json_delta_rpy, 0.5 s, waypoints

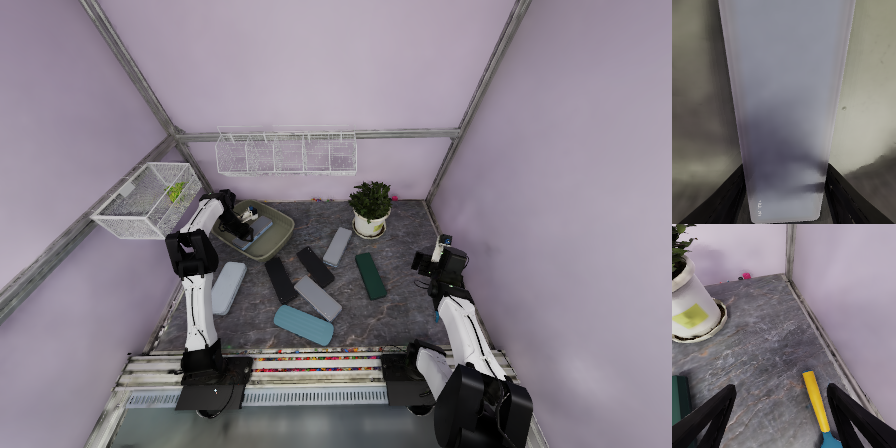R 310 -413 143, 77 -26 -59, -32 -95 0, 89. L 500 349 38, 5 -12 -99, -53 -85 8, 68. Camera -54 -63 794, 63 -1 -77, -2 -100 0

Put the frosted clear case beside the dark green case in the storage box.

{"right": {"position": {"x": -0.7, "y": 0.4, "z": -0.8}, "rotation": {"roll": 0.0, "pitch": -0.2, "yaw": -0.2}}, "left": {"position": {"x": 8.9, "y": -1.3, "z": -3.2}, "rotation": {"roll": -1.3, "pitch": -1.6, "yaw": 0.1}, "grip": 0.30}}
